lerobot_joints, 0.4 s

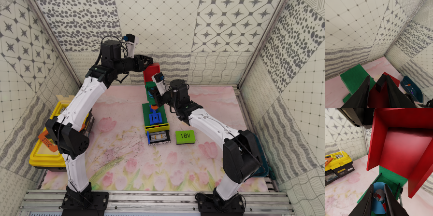R joints 32 97 76 6 -13 -5, 433 7 292, 68 68 -27, 71 -70 1, 25. L joints -22 115 127 -29 23 -16, 512 32 408, 66 -70 -26, -59 -70 39, 35. Camera -120 -50 883, 60 2 -80, 2 -100 0
{"right_j1.pos": 31.6, "right_j2.pos": 96.9, "right_j3.pos": 75.9, "right_j4.pos": 5.7, "right_j5.pos": -13.2, "right_j6.pos": -4.8, "right_grip.pos": 27, "left_j1.pos": -22.2, "left_j2.pos": 115.1, "left_j3.pos": 126.6, "left_j4.pos": -28.9, "left_j5.pos": 23.2, "left_j6.pos": -15.9, "left_grip.pos": 38}

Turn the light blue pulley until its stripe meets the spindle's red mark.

{"right_j1.pos": 31.6, "right_j2.pos": 96.8, "right_j3.pos": 75.8, "right_j4.pos": 3.9, "right_j5.pos": -13.1, "right_j6.pos": -4.8, "right_grip.pos": 3, "left_j1.pos": -22.2, "left_j2.pos": 115.1, "left_j3.pos": 126.6, "left_j4.pos": -28.9, "left_j5.pos": 23.2, "left_j6.pos": -15.9, "left_grip.pos": 37}
